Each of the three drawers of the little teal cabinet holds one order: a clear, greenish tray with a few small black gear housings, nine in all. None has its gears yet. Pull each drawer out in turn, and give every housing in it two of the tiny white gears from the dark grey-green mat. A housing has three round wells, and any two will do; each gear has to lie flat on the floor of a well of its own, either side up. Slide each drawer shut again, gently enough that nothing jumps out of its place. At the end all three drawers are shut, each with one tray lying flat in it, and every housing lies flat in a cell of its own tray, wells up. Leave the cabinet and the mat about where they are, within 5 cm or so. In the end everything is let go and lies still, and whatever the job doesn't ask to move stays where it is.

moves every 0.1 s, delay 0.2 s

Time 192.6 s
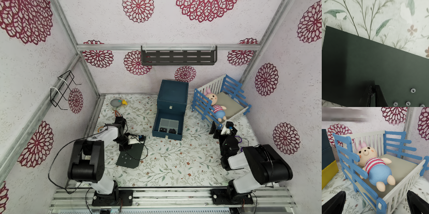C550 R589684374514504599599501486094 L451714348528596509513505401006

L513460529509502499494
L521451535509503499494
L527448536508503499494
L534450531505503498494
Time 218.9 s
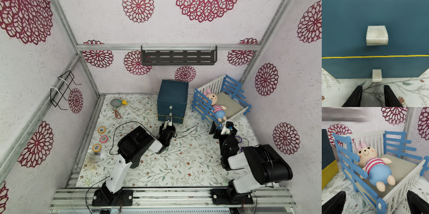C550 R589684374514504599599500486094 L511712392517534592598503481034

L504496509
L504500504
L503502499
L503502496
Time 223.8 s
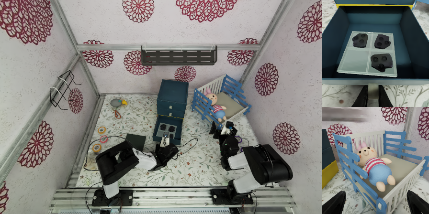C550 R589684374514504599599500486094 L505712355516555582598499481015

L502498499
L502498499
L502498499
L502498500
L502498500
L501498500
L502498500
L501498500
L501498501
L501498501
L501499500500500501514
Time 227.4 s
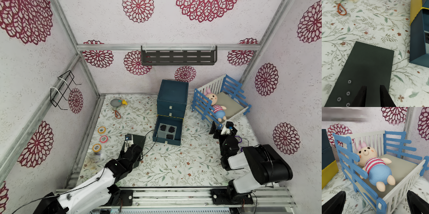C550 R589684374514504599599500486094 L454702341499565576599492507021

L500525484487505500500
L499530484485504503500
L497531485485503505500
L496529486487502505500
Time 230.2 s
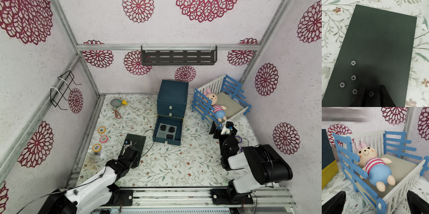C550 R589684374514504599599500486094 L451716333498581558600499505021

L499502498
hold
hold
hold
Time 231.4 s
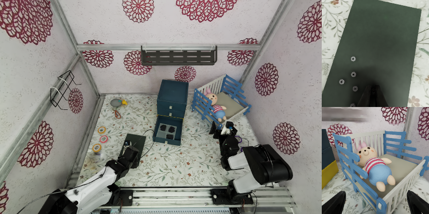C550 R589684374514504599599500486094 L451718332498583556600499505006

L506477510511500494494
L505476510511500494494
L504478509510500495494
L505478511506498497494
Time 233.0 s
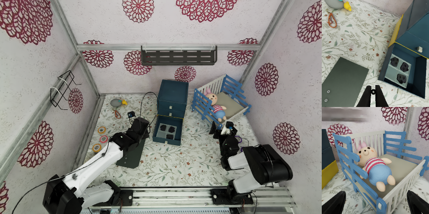C550 R589684374514504599599500486094 L470673358505568573594473519006

L525456525502489492494
L526463524502489492494
L526468524501489492494
L528481525499488493494
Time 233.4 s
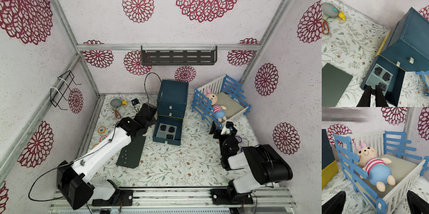C550 R589684374514504599599500486094 L479658368504565576589463527006

L531491526497487494494
L532514524494487497494
L531531523492487500494
L527553518490488504494
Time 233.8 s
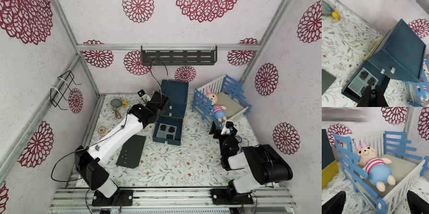C550 R589684374514504599599500486094 L490652377502566575582456536006

L525566517489488507494
L519574512489490510494
L515576511489492512494
L507571507490496513494
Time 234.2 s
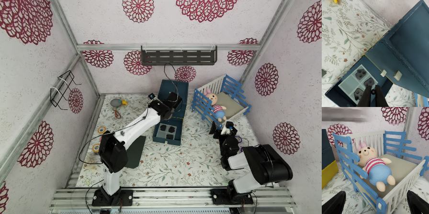C550 R589684374514504599599500486094 L499670384491575566579465550006

L503565506491498514494
L500555503492500513494
L498549503493500512494
L498538501494501510494
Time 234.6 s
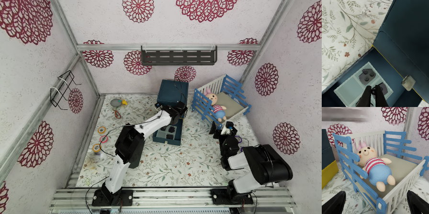C550 R589684374514504599599500486094 L502695385479581554580483557006

L498529501496501508494
L498518501498501506494
L499513502499501505494
L499508502500501505494
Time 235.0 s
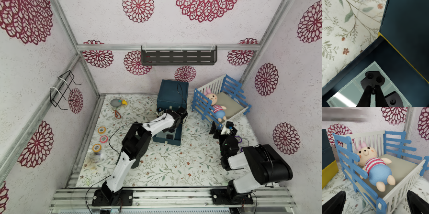C550 R589684374514504599599500486094 L501708385472584548581494558006

L499507502500501505494
L499505502500501504494
L500503503501501504494
L500502503501501503494
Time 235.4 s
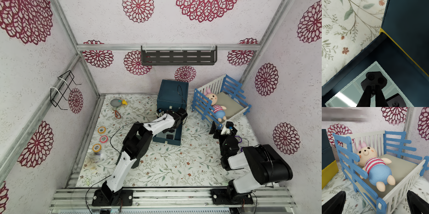C550 R589684374514504599599500486094 L501710384471584547581496558006

L500502503501501503494
L500502502500501503494
L501502501
L501500500
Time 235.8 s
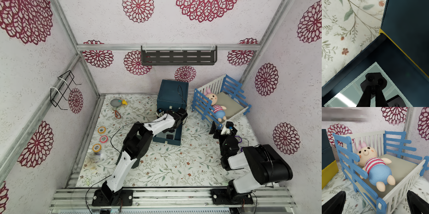C550 R589684374514504599599500486094 L501711385470583547581496558006

hold
L499500498
L499500498
hold
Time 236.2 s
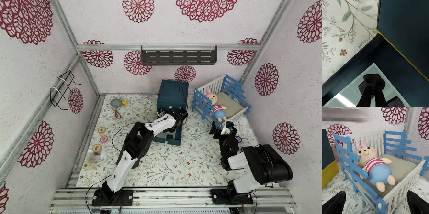C550 R589684374514504599599500486094 L501711386470582548582497557006

hold
hold
hold
hold
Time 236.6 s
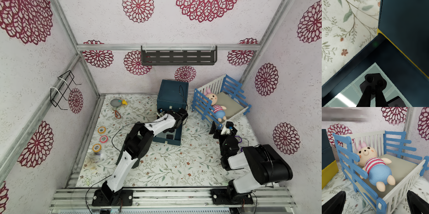C550 R589684374514504599599500486094 L501711385469583547582498557006

L502500500
L503500499
L503500498
L503501497
L502503497
L501503498
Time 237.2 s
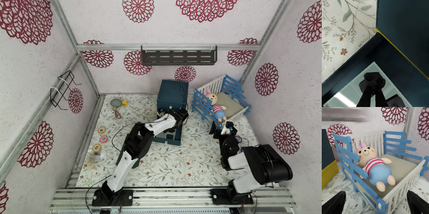C550 R589684374514504599599500486094 L502710385470583548582498557006

L500504499
L499504500
L499504499
L499505499
L499505499
L499506499
L499506499
L499507499500499501494
L498509499
L498510499499499501494
L498509499
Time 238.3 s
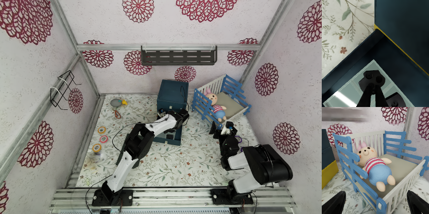C550 R589684374514504599599500486094 L502711384469583547583498556006

L498508499
L498507499
L499506500
L498506500
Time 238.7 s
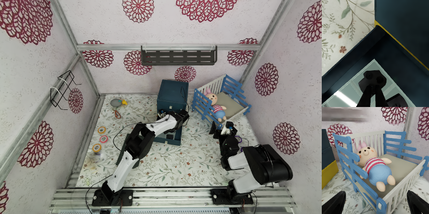C550 R589684374514504599599500486094 L502712384469583547583500556006

L499506499
L499505500
L499505499
L498505499
L498503499
L499501500
hold
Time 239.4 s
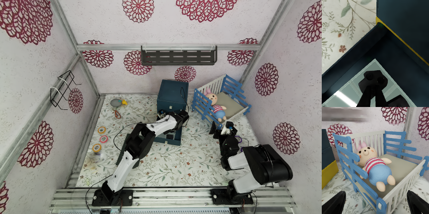C550 R589684374514504599599500486094 L502714384468583546582500557006

hold
L498499501
L496499502
L496499501
L498499501
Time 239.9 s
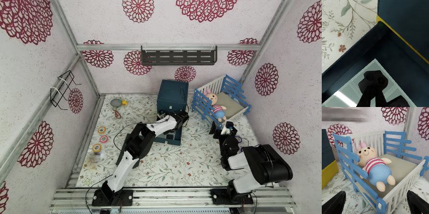C550 R589684374514504599599500486094 L502714384468583547582499557006

L500497501
L500496501
L500496501
L500496501
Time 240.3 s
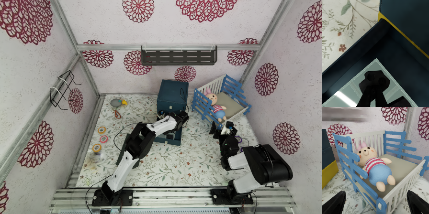C550 R589684374514504599599500486094 L501715384468583546582500557006

L500496501
L500496501
L500496501
L500496501
L500496501
L500497501
L500497501
L500498500500499500514
L500499500500499500508
L501499500500499500506
hold
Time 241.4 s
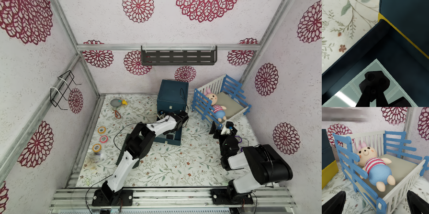C550 R589684374514504599599500486094 L501715384468583546582500557012

L501492501501499499500
L502485502503499497500
L504469503506499494500
L505452504508499491500
L501439502511498489500
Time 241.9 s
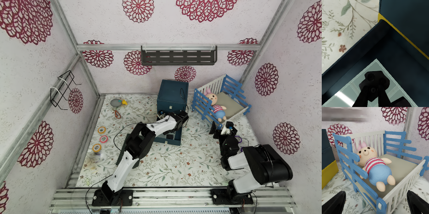C550 R589684374514504599599500486094 L501714384468583547582500557014

L497435499513498488500
L483450494511499491507
L473466492509500495507
L464484491508500499500
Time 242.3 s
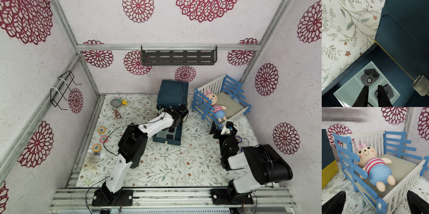C550 R589684374514504599599500486094 L501696384477580555582486556016

L462494492507501501500
L462501490507502502500
L463502489508503502500
L464505487508504503500
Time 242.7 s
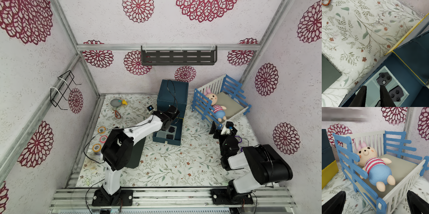C550 R589684374514504599599500486094 L488692378476578558581483556021

L464507486508504503500
L465510484508504503500
L464513482507503503500
L464514480507503503500
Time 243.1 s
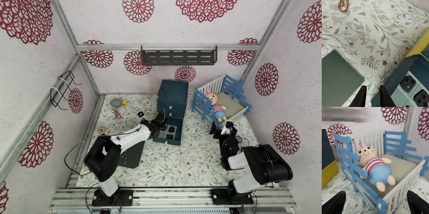C550 R589684374514504599599500486094 L471697369474575561584486553021

L463514479507504504500
L463512478508504504500
L463510477509504504500
L468504482510505503500
